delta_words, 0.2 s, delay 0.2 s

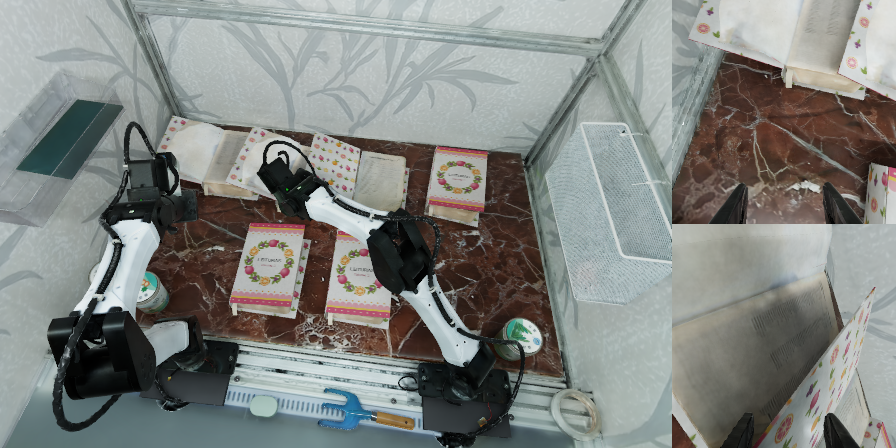R -61 811 639, 12 63 77, 47 -72 51, 44. L -342 735 516, -8 76 65, 99 0 13, 45. Camera 918, 2 84 54, 100 -2 0

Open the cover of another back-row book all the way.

R left 1 down 21 tipnear 1 tipright 6 open 1 L right 0 tipaway 0 close 1
